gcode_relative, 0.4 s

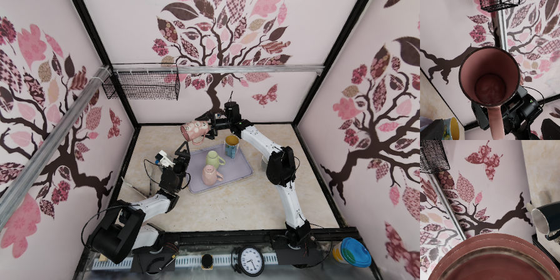R 467 109 263, 4 98 -20, -27 -18 -95, 86. L 345 175 248, 96 -20 21, -24 -18 95, 93. Camera -138 75 877, 64 -2 -76, -3 -100 0

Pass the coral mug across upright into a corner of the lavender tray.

T1 G91 G1 X0.3 Y-0.2 Z0.8 A0.0 B0.0 C0.0 S68.2
T2 G91 G1 X31.3 Y-8.7 Z2.8 A0.1 B-0.4 C-0.7 S93.6
